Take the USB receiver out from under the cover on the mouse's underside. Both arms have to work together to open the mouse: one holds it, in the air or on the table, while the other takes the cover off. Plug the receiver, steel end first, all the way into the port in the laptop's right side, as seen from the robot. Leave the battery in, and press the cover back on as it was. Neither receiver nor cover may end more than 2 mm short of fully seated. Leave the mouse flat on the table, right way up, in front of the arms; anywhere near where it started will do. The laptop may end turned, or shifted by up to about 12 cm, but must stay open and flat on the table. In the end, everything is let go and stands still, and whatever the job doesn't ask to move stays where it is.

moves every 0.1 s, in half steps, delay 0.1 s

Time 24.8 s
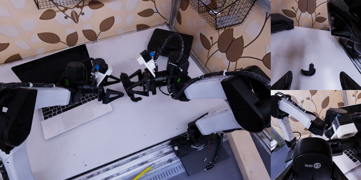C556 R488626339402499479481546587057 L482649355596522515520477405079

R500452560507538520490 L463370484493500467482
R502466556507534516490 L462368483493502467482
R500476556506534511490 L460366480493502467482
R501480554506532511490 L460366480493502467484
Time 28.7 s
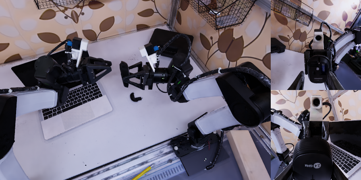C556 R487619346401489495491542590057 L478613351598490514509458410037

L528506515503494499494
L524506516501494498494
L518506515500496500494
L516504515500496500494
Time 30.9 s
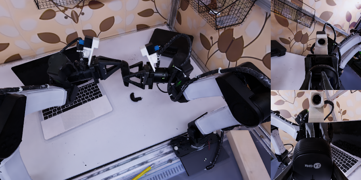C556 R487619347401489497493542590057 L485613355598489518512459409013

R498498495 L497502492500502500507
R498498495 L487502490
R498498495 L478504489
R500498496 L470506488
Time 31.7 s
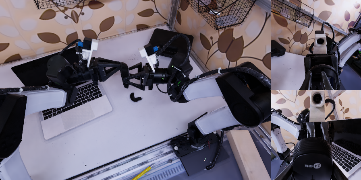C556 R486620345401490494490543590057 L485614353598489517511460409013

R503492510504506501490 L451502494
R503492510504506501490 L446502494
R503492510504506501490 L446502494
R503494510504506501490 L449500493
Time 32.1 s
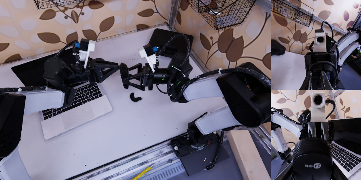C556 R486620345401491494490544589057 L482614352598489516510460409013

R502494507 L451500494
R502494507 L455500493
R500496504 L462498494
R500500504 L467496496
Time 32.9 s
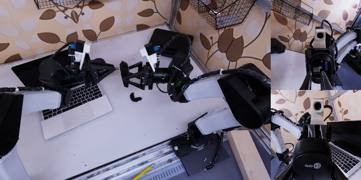C556 R487619346401490496492542591057 L478616352598489515510459409013

L484488496
L494484493
L500486496
L501494498
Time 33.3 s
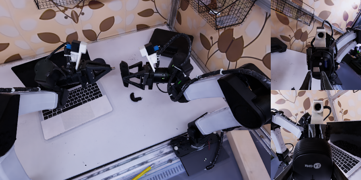C556 R487619346401490496492542591057 L475615351598489516510459409013

hold
L499504502
L499504502
L499504502
L499504502
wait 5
L481506499
L463508496
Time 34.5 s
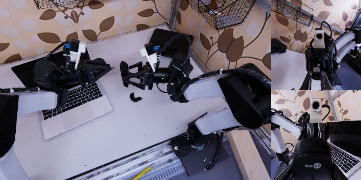C556 R487619346401490496492542590057 L475614351598489516510460409013

R511512504504496489490 L460510493499494502500
R522522511509492478490 L471510493500490504500
R531528514517490468490 L483510489502484507500
R535532509518486464490 L487504490507478509500
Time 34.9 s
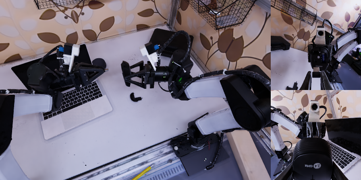C556 R489620350400498496495539592057 L469617350597491521515457411013

R536548501516482459490 L484508498508464512500
R538564496510482457490 L481520505505454515500
R541570488507480455490 L483528511504448517500
R544570485507480453490 L484532513504446519500
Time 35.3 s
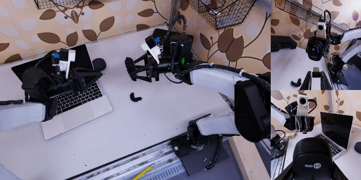C556 R493622354401514494498529596057 L466618347594495535530460413013

R548566482509478454490 L488532515504448519500
R551562479509478454490 L490530513504452519500
R550560476511480455490 L489526513502454518500
R550556476510480457490 L487524512502456518500
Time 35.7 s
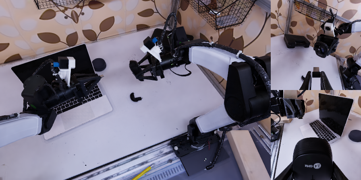C556 R500631358408539489497521598057 L464623347582502558554464424013

R548550480510482457490 L486522509502456518500
R547544488510482459490 L486522509502456518500
R548542493510484459490 L484522509500456517500
R547542495510484459490 L482522508500456517500
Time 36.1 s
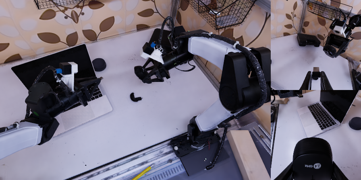C556 R505637359418555487494514599057 L463626347571507570569468435013

R548542497510486457490 L480520507498456516500
R548542497510486457490 L479520505498456516500
R551546502512486453490 L479520505498456516500
R552550503513486449490 L478520502496456516500
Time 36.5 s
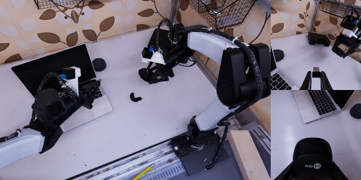C556 R513643362433574489489505599057 L462629346554514583583473451013

R546552503511486450490 L475520503496456516500
R539552500510486452490 L476520501496456516500
R523552496508488456490 L474520501494454515500
R513550494507490460490 L475522499494454515500
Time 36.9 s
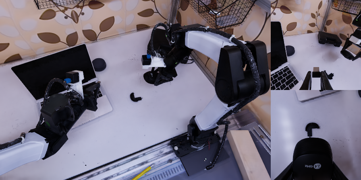C556 R518650364450587492485500599057 L461632346539518591591478466013

R500558489504496463490 L472522500493454512500
R492570482499500463490 L472518500491454512500
R485582477497504469490 L473520503492454510500
R480584479496506473490 L477518504490454509500
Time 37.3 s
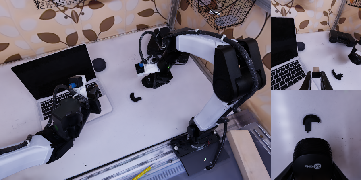C556 R516657364466594495479497598057 L459635345519523595597483484013

R479580483496508481490 L478518502490454509500
R477574487498508489490 L478516500491454507500
R486552486498506495490 L480510501493464506500
R494532487497506497490 L481514499493464506500
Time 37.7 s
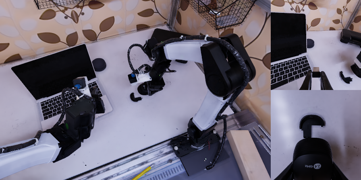C556 R512668363474597496480499598057 L457638344500528596599487503013

R501516487495504496490 L482516497491464507500
R504512484493502495490 L487518495491460507500
R506512479491502495490 L483518493489458506500
R505512476491500495490 L480522490488456508500
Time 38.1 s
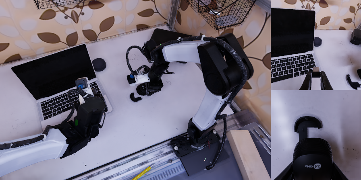C556 R511670364474597498481497598057 L456640344485531594598489519013

R506510479491500495490 L477524487488456508500
R507510481493500497490 L476526484486456509500
R507506488 L475528482486456509500
R505504491 L477520482489466511500
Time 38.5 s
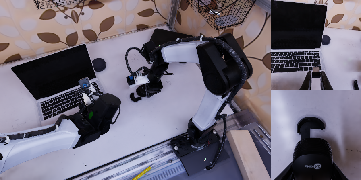C556 R511671362475597496481499598057 L455643344467537587592491538013

R501500496 L476520480491468512500
L475518477490468513500
L481512482491472512500
L482510480490472513500
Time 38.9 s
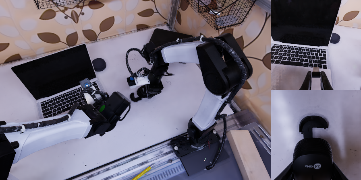C556 R512671361476597495481500598057 L453646344455541579585494552013

L476512478490470515500
L480510479492474516500
L480504479494482515500
L480498479496492516500
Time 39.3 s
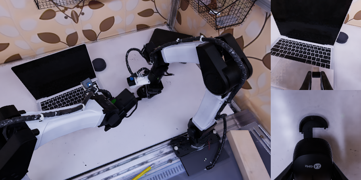C556 R512671361476597495482500598057 L452649343445544571578495563013

L486492486499496514500
L493490491499498514500
L494490493499500514500
L498492495499500513500
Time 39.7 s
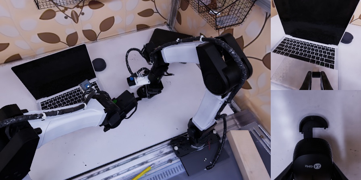C556 R512671361476597495482500598057 L451649341442544569576497565013

L497496497498502510500
L498498499500500506500
hold
hold
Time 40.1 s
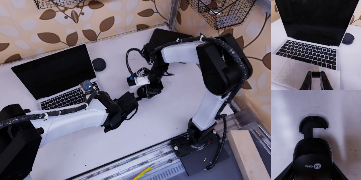C556 R512671361475597495481500598057 L450648341440541569576501565013

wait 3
R488500498501498498490
R476502495501494496490
R476502495501494496490
R474504501
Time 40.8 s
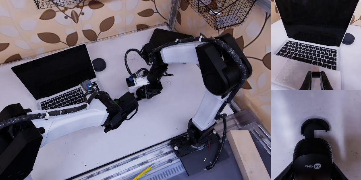C556 R510672360476597494480501598057 L450648341440541569576502565013

R475500510
R473498513505498498490
R475498514507498498490
R477498515507500498490
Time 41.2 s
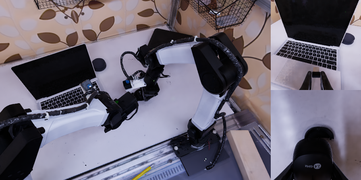C556 R507673358477597492478503597057 L450648341440541569576502565013

R479498515507500498490
R476500517507500498490
R478498519507500498490
R482498519507502498490
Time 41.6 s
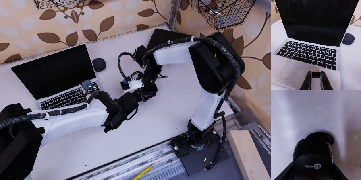C556 R505673358477597491477504597057 L450648341440541569576501565013

R488496519507502498490
R491496518507500498490
R492496516507500498490
R492496516507500498490
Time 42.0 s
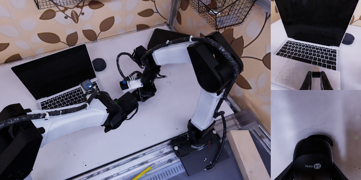C556 R504673358477597491478504597057 L450648341440541569576501565013

R494496515507500498490
R496498509
R500500506
hold
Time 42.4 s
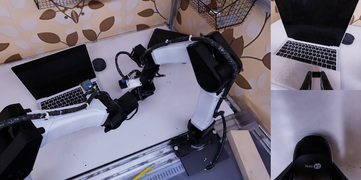C556 R503673360478597494478501598057 L450648341440541569576501565013

hold
R500504500
R498508499
R501512498
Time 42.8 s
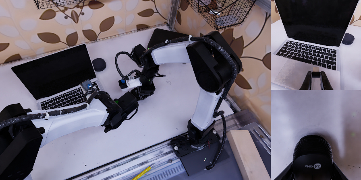C556 R503673361478597495478500598057 L450648341440541569576501565013

R501516496
R505514493
R509514488
R513512484
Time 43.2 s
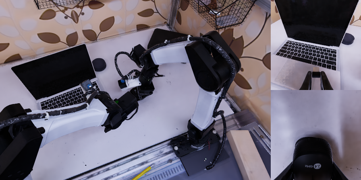C556 R503674362477597496478499598057 L450648341440541569576501565013

R516512481
R518510481
R517508483
R515506484
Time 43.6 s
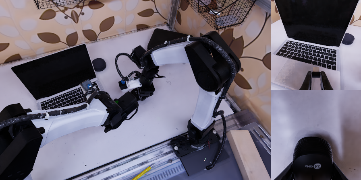C556 R503675361477597495478500598057 L450648341440541569576501565013

R515506484
R513502488
R510500491
R510500491
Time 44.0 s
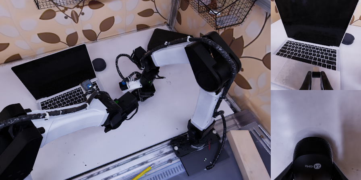C556 R504675360478597495478500598057 L450648341440541569576501565013

R509500493
R508498495
R506500496
hold
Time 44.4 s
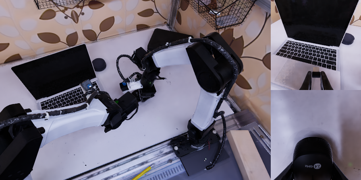C556 R504675359477597495478500598057 L450648341440541569576501565013

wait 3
R500502500
R501506498
R500510500
R500514500
R500512500
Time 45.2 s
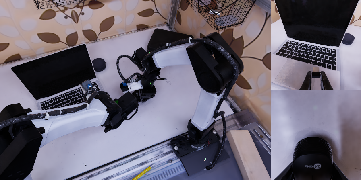C556 R505676359477597495478500597057 L450648341440541569576501565013

R500510500
R500510500
R500508500
R500480500
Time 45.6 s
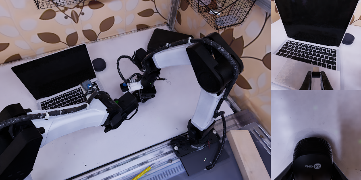C556 R505676359477597495478499597057 L450648341440541569576501565013

R500450500
R501434515498510499490
R494424536503518503490
R497442557503532503490
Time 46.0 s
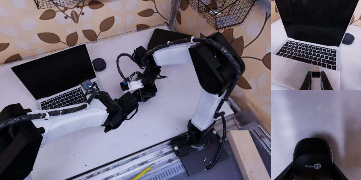C556 R505672359478597494478501598057 L450648341440541569576501565013

R503466563501544503490
R505482571499552502490
R505492577498554499490
R502496582498556499490
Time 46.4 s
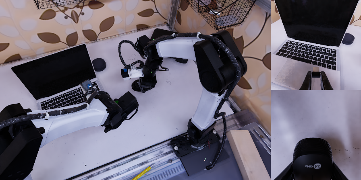C556 R506666368476597499497500600057 L450648341440541569576501565013

R502496584500558500490
R501494586502558501490
R500494588504558501490
R498500587504556501490
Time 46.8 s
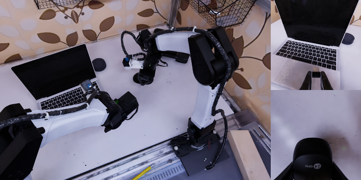C556 R507667378478597503523502597057 L450648341440541569576501565013

R500508584506554502490
R497526563506540502490
R495540545506528502490
R493542534506516502490
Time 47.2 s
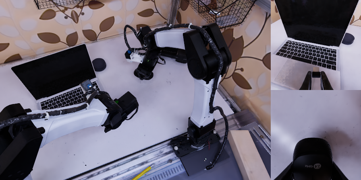C556 R508669387479597508543502590057 L450648341440541569576501565013

R495542524506512502490
R496536520504508500490
R496532520504508500490
R496520520504506500490
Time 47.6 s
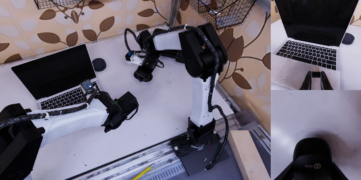C556 R508675388479597509547502589057 L450648341440541569576501565013

R497514518504506501490
R499510514504506501490
R499508514504506501490
R498508512
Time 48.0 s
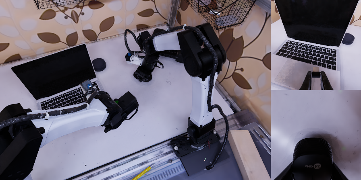C556 R507676389479597510547501588057 L450648341440541569576501565013

R498506512
R498506510503504499527
R499506508503502499527
R500502506501502498524
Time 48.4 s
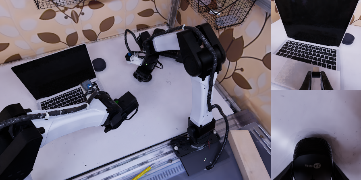C556 R507677390479597511548500588070 L450648341440541569576501565013

R501502503
hold
hold
hold
